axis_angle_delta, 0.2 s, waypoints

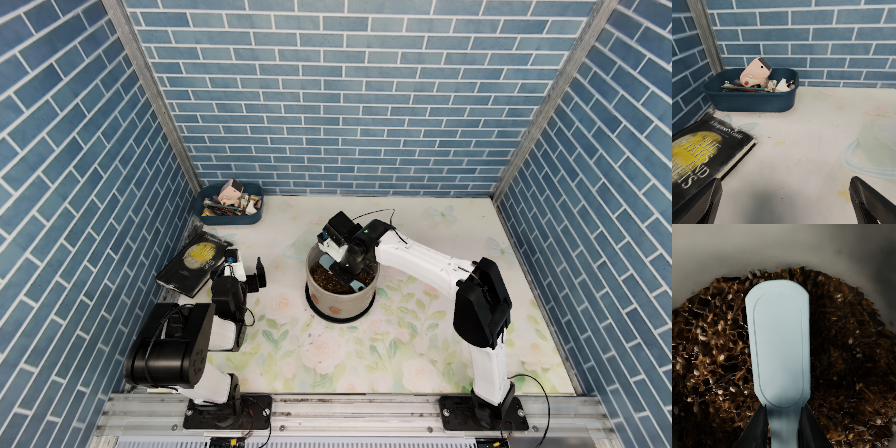R 319 30 127, 20 20 -96, 72 -70 1, 23. L 360 323 119, 97 11 -21, 10 -99 -2, 93. Camera -130 62 889, 64 -1 -77, 0 -100 2

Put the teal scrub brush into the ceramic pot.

right position: 0.4 0.4 -0.3; rotation: 0.76 -0.65 0.00 4.5; gripper: 0.9
